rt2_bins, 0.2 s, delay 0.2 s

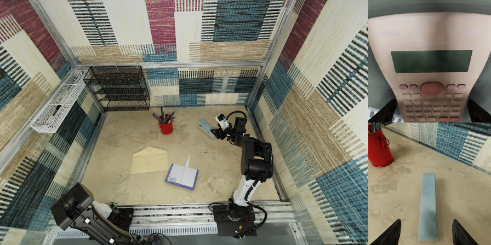R 461 -269 105, 68 56 -46, 64 -77 0, 64. L -142 106 21, 0 0 -100, -45 90 0, 92. Camera -132 -74 906, 63 1 -78, -2 -100 -2

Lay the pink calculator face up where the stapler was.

0 128 128 129 128 127 127 77 128 129 130 129 128 127 89
